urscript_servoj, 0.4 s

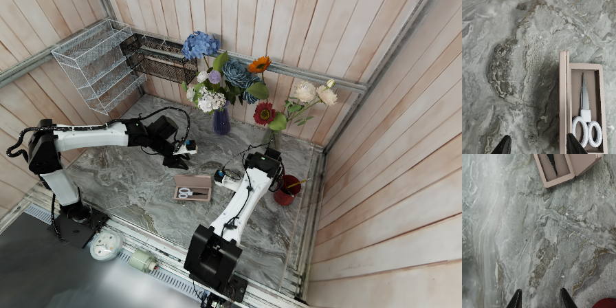R joints -7 85 78 -86 -19 -97, 241 -281 186, -1 34 -94, 100 -1 -1, 29. L joints -38 105 81 -35 19 26, 326 -16 130, 18 -54 -82, -93 -36 3, 46. Camera -42 -363 860, 54 21 -82, 38 -93 1
servoj([-0.1238, 1.4780, 1.3645, -1.5006, -0.3342, -1.6975]) # right
rq_move(175) # right
servoj([-0.6563, 1.8380, 1.4130, -0.6184, 0.3246, 0.4460]) # left
rq_move(131) # left

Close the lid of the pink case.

servoj([-0.1234, 1.4780, 1.3645, -1.5005, -0.3279, -1.6975]) # right
rq_move(173) # right
servoj([-0.6695, 1.9187, 1.4801, -0.6666, 0.4127, 0.3737]) # left
rq_move(130) # left
